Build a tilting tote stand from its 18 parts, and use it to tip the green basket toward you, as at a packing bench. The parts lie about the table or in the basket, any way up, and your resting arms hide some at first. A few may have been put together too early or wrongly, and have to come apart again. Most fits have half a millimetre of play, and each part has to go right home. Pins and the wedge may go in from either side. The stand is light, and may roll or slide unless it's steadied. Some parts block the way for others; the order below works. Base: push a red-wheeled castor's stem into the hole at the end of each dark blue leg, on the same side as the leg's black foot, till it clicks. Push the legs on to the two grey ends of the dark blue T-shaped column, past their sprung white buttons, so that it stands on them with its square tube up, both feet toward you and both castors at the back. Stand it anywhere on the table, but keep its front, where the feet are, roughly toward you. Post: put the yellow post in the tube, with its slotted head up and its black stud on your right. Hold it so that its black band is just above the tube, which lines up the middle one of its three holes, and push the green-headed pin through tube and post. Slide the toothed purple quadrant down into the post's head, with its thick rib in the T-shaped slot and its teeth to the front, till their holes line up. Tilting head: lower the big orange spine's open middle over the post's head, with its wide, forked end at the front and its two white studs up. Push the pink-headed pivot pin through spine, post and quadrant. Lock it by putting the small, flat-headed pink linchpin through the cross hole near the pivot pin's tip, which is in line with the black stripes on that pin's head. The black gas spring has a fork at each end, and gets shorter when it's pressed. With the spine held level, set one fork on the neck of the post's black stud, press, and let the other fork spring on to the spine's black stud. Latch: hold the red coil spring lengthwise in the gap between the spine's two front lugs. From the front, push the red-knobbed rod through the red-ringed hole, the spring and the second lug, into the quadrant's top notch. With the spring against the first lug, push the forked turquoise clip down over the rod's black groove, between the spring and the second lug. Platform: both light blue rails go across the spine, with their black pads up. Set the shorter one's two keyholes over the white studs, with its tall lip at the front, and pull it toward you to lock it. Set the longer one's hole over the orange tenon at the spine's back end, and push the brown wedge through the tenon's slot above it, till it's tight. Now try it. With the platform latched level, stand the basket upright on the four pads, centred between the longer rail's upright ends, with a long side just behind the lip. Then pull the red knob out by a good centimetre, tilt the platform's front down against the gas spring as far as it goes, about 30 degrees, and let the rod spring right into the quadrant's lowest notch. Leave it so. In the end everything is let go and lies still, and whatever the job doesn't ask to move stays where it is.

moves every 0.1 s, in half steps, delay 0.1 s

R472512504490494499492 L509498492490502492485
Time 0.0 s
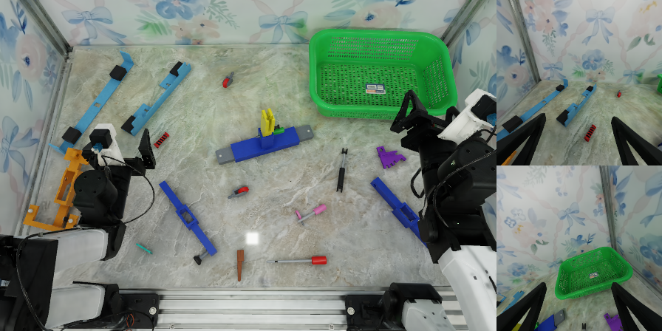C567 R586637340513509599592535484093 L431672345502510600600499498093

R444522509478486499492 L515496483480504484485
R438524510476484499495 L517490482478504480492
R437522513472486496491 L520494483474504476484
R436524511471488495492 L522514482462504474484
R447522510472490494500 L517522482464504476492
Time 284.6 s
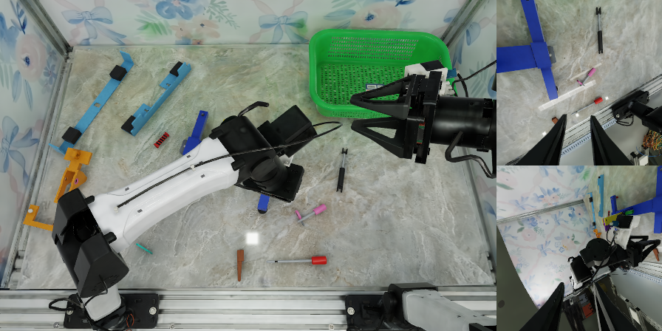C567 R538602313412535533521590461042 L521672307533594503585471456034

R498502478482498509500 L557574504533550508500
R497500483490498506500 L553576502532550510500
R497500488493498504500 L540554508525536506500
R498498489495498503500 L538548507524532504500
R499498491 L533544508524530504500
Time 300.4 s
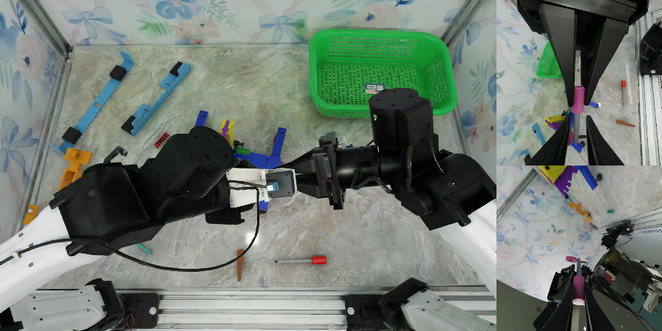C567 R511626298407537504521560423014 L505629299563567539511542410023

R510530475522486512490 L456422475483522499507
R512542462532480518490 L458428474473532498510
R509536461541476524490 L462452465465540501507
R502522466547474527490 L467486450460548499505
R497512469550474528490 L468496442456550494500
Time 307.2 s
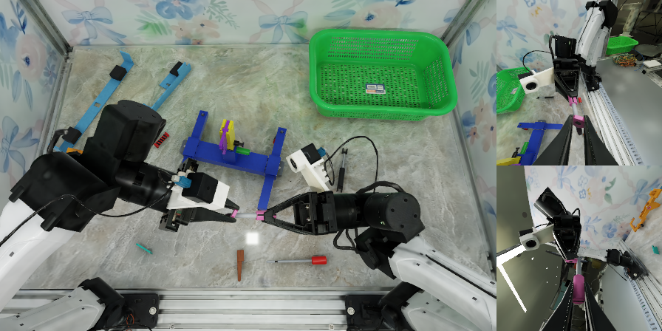C567 R507634284402481489479595522015 L496628284588543480474508404017

L507464496
L508458495
L510460496
L508474497
L506490499493500504490
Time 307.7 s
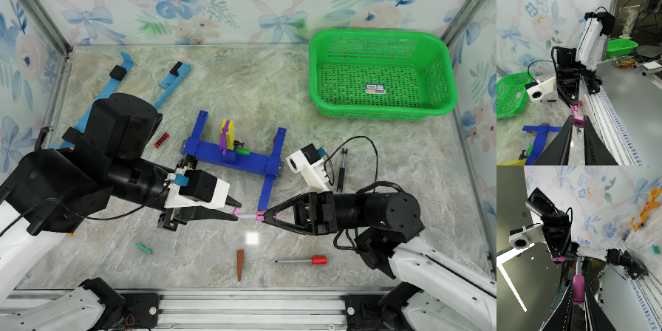C567 R507634284402481489479595522015 L497621283589541481474511404016

L503500501493500504490
L503502501495500503490
hold
hold
hold
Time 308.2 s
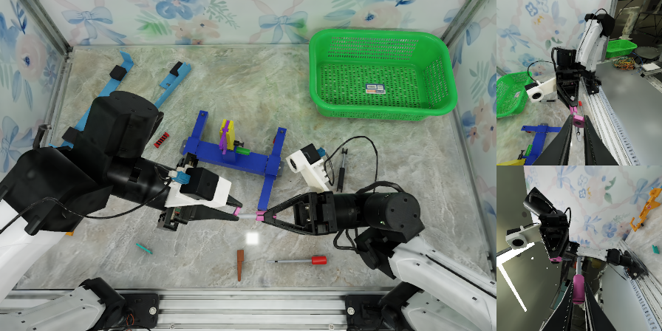C567 R507634284402481489479595522015 L498621283589542480474509404017

hold
hold
hold
hold
hold
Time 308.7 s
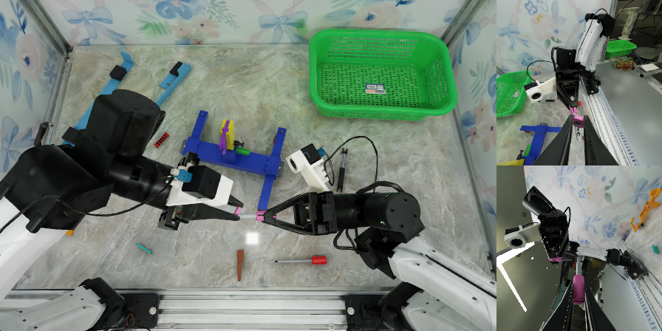C567 R507634284402481489479595522015 L498620283588542480474508404017

R501510528500506496490 L480498506502498503490
R500520557497512492490 L458494512503496505490
R499526578495516489490 L442492513506494506490
R504528585495516489490 L428508510511492510490
R509526582497514488490 L423524498514492515490
R511528578497512488490 L419532492516492518490
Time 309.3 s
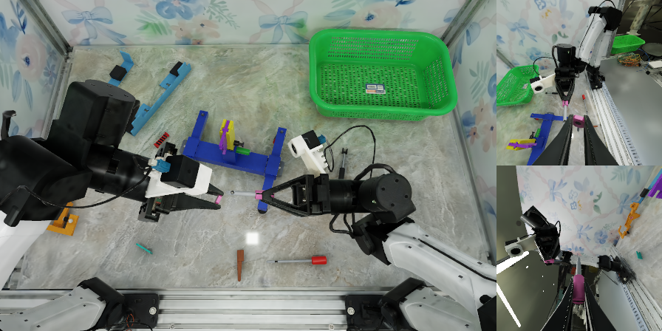C567 R507640296401487498487597519015 L489620287587547487481510402017

R514530576497512488490 L420538493518492522490
R518534574496510490490 L422548497519492526490
R520536573496510490490 L427554501515492528490
R524536572495510492490 L432568507513494532490
R526532568496510490490 L435578513507494533490
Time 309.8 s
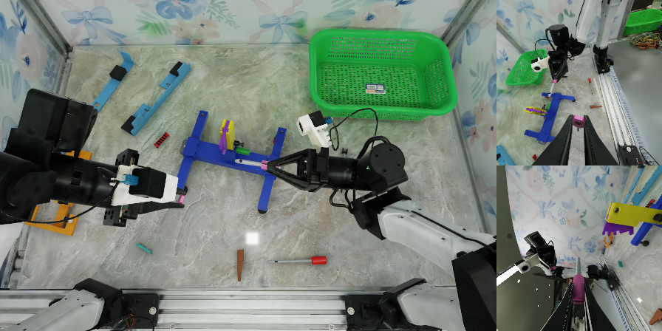C567 R510648313401495509496599515015 L475626289581559501488518402017

R529532569496508490490 L437584516505496535490
R531538565495508492490 L442588520503496536490
R535542563493508493490 L446590522502498534490
R537544559493508493490 L449592527502498534490
R525526541497504495490 L462566522501500525490
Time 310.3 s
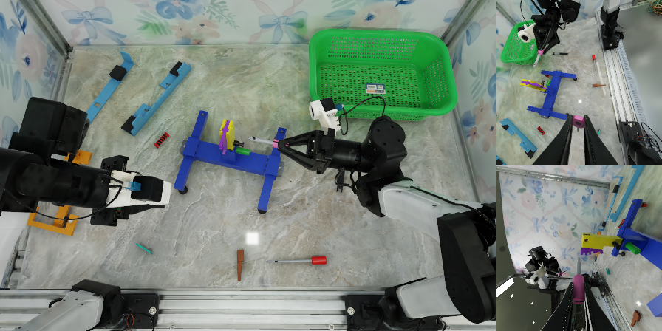C567 R517656328402501518503599510015 L464640294567574506490517402017

R513510520 L464566525504500526490
L462570531505498527490
L455586533503496531490
R499496498 L465564527503496524490
R499496498 L464564529503498527490
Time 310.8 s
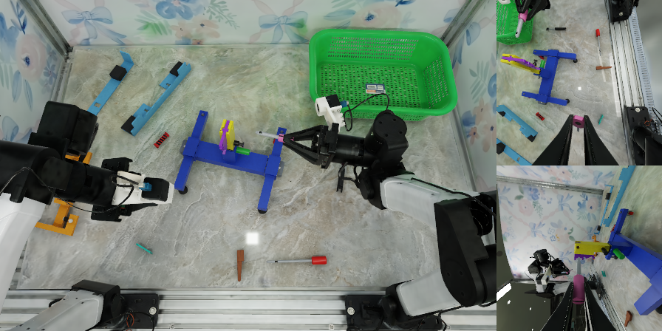C567 R519659331402503521505599509015 L458653298553584508489516402017

L461568532504498528490
L454584536501498532490
L464566525501498525490
L460564527501498525490
L458568531504498528490
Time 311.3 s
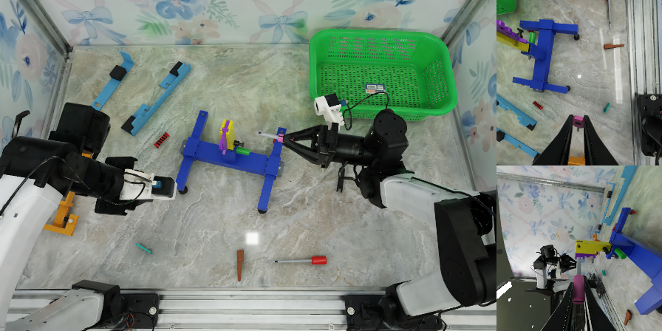C567 R519658331402503519505599509015 L452664304539592510488515402017

L452584532500498533490
L463566523500500526490
L462564526501500528490
L459568528502500529490
L453584530498500534490
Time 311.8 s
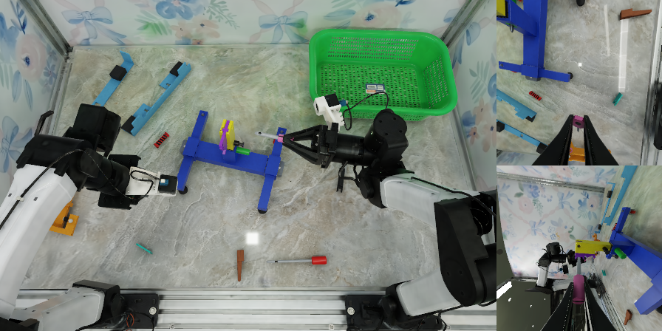C567 R519658331402503519505599509014 L445676311522597511488514402017

L449590532496502535490
L448586535499502536490
L447584536500502538490
L460560523501502528490
L461560520501502528490
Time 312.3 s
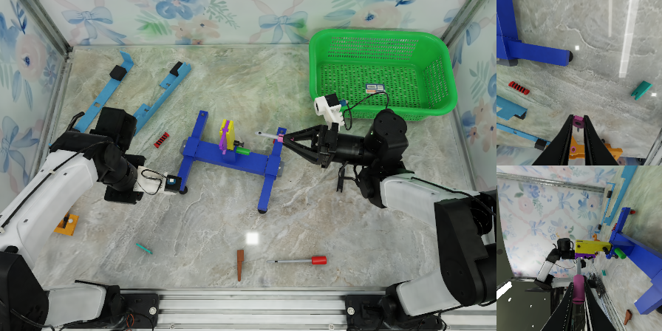C567 R519658331402503519505599509014 L438691316503600508487509401017

L462560519500504526490
L461568517496504528490
L464564511495504526490
L471544506498504520490
L477536500499504513490
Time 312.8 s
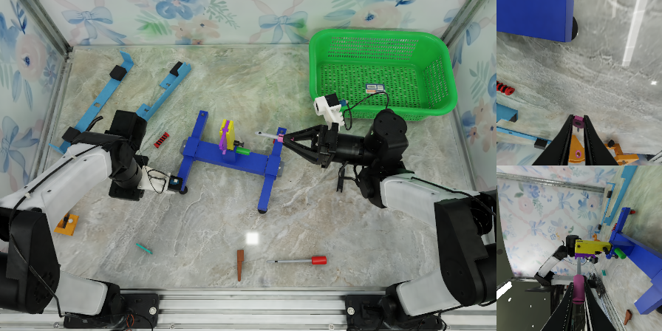C567 R519658331402503519505599509014 L432701321489599508486507401017

L482534497496504509490
L483538492494502509490
L485536488494502509490
L486532485494502506490
L488530484493502504490
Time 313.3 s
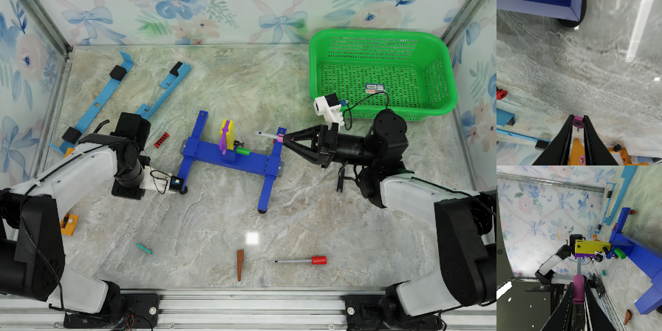C567 R519658331402503519505599509014 L431706324484598510485507401017

L489532483493502504490
L491532482493504504490
L490532480493502504490
L488532477490502504490
L487530475492500505490
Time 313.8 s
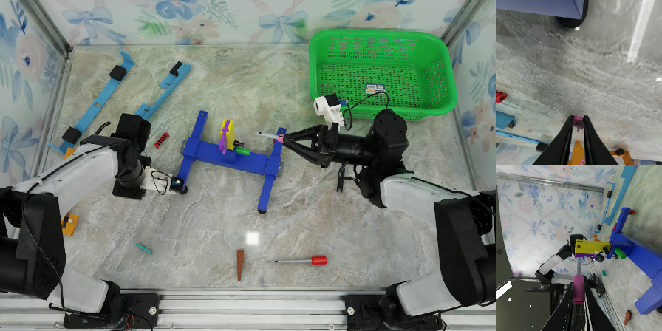C567 R519658331402503519505599509014 L431706324486598510484508402017

L485530476490500506490
L487530475490500506490
L485530476490500506490
L485530476490500506490
L485530476490500506490
L487530475490500506490
L487530475490500506490
L487530475490500506490
L485530476490500506490
L485530476490500506490
L500500500500500500490
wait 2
L496502498
L497504495
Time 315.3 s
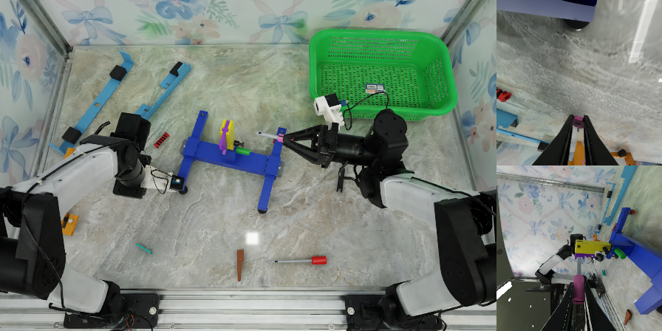C567 R519658331402503519505599509014 L431706325486598512484510402017

L497504495
L484492493
L472480494
L453482485495504503490
L437484478493508504490
L450486480496510505490
L456496475493514504490
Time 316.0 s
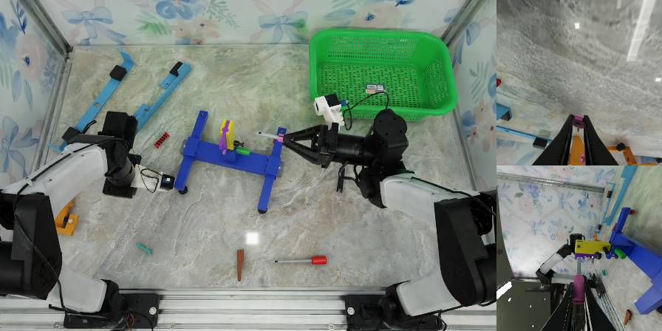C567 R519658331402503519505599509014 L424705325485598510486508401017

L462506469492516505490
L458510467492516505490
L463508471493514504490
L474508481497512502490
L484510489499510503490
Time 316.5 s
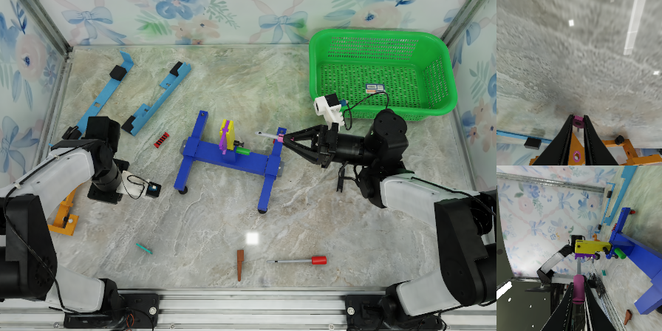C567 R519658331402503519505599509014 L417706321483598507480503402017

L489512490501506502490
L492516491
L492518491
L495520492
L495518492
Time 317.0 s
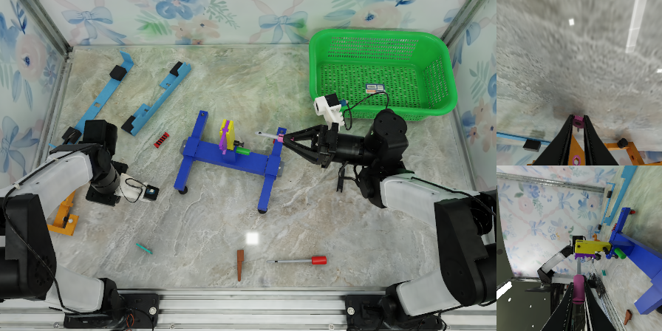C567 R519658331402503519505599509014 L416709321483598509478505402017

L495516489
L494514487
L496512486496504500490
L496512486494504501490
L497512483493502500490
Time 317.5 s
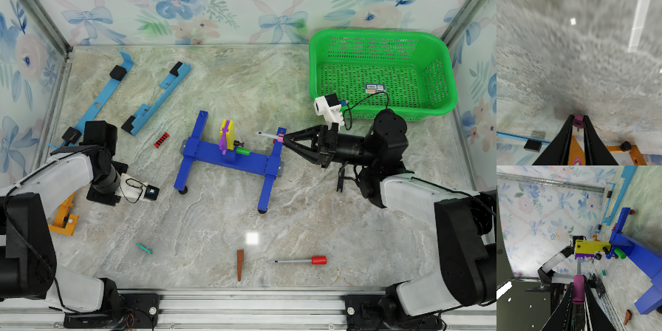C567 R519658331402503519505599509014 L416709322483598510478506403017

L497512483493502500490
L496508486
L498504489
L499502494
L500502496
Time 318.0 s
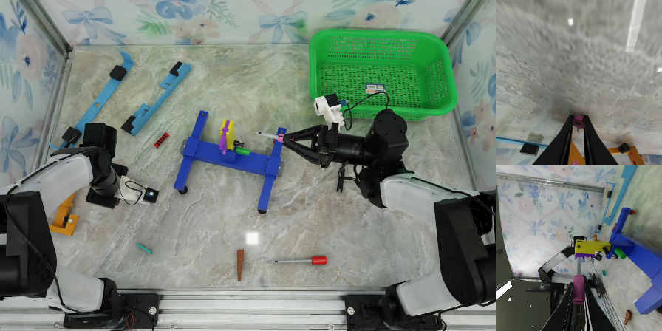C567 R519658331402503519505599509014 L415710320483598508477504403017

hold
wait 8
L502500499500500500516
L502500499500500500516
L500498500500500500513
L500500500
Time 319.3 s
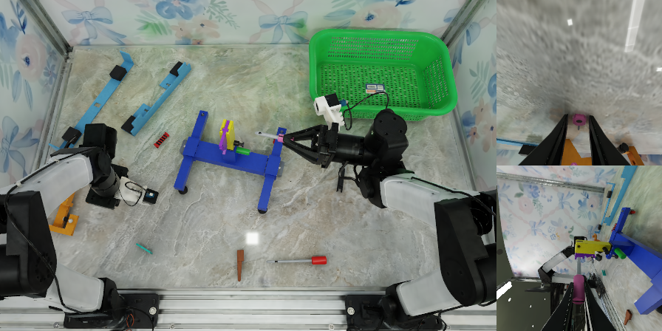C567 R519658331402503519505599509014 L415711320483598507477503403031

hold
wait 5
L501468497
L499438494
L492430495504488495500
L486430504514476492500
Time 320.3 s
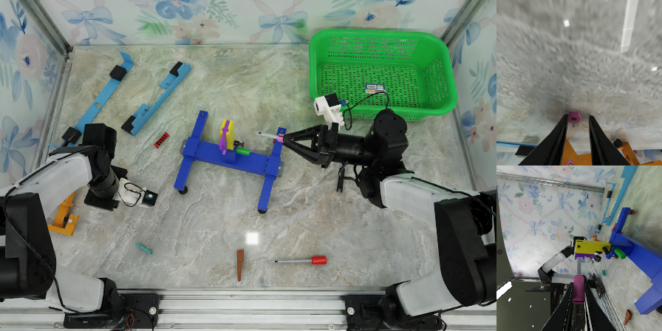C567 R519658331402503519505599509014 L415708318483598504477500403031

L482450502515464486505
L486466500514458482505
L487470506517454478506
L486470508521452477500
L484468512521450477500
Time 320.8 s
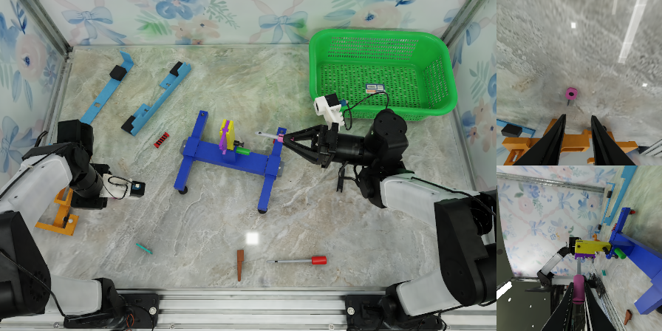C567 R519658331402503519505599509014 L410702316489599505500505400038

L483470511522450479500
L482474509521452477506
L482474509522452479506
L482476509523452476506
L484478508521452477500
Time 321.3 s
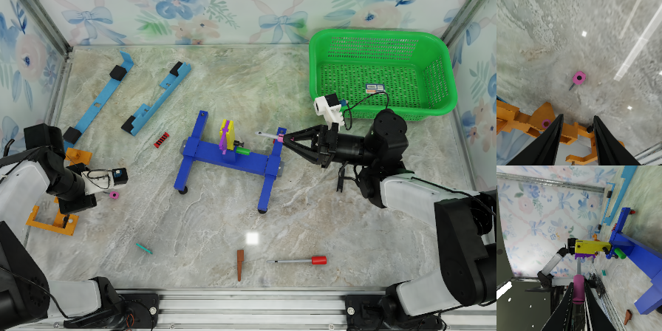C567 R519658331402503519505599509014 L404699314497599511532511406044

L482478509524452478500
L481476512525452480500
L480474513525452480506
L477474517525454480506
L476474518528454480506
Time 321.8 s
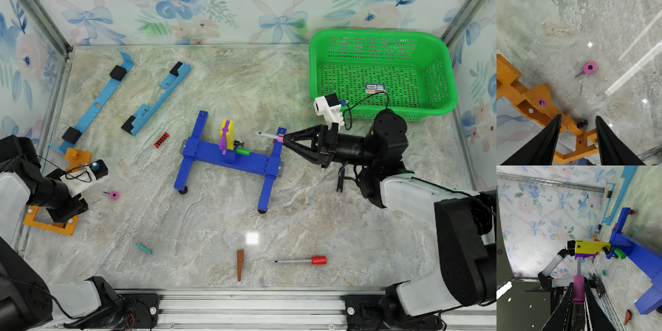C567 R519658331402503519505599509014 L399698312505598518561512421051

L475474516528454480500
L475472516528454480500
L472470520529454482500
L472470520529454482500
L471470518529454482500
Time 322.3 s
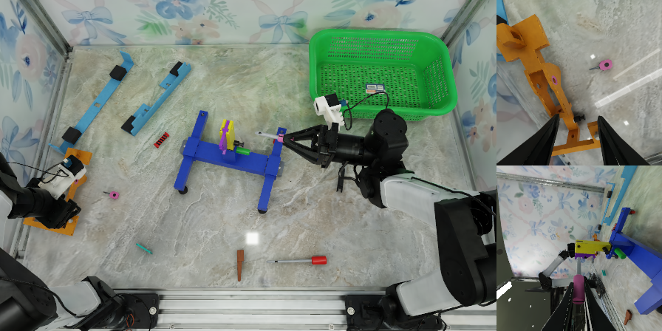C567 R519658331402503519505599509014 L394697310510596528583508444055

L471470518529456482500
L474472519527462486500
L478472521526468489500
L484472524522480493500
L483472522521480496500
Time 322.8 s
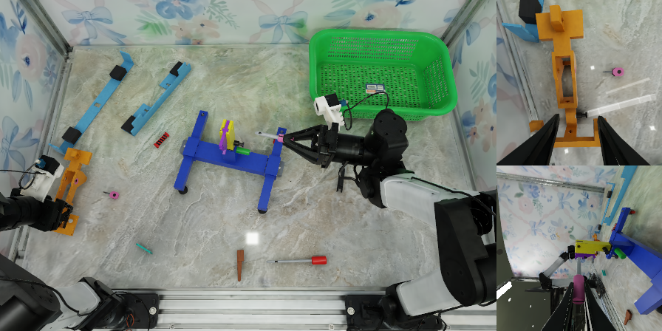C567 R519658331402503519505599509014 L389696308511592538595501469055

L482472521521480496500
L477472519523476495500
L476472518523478495500
L482474521520484497500
L488476522517492501500
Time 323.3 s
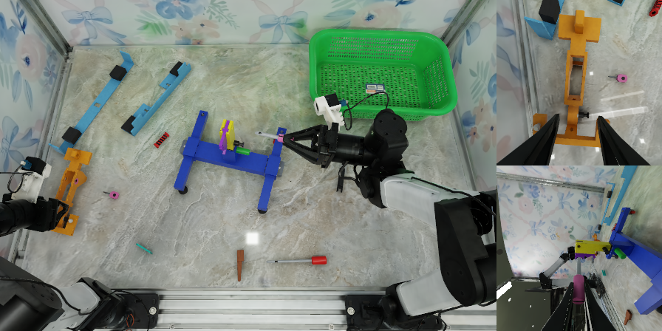C567 R519658331402503519505599509014 L387695308511589543598497481055

L492476521517496504500
L492478521515498505500
L491478520515498505500
L491478520513498506500
L492480517512500504500
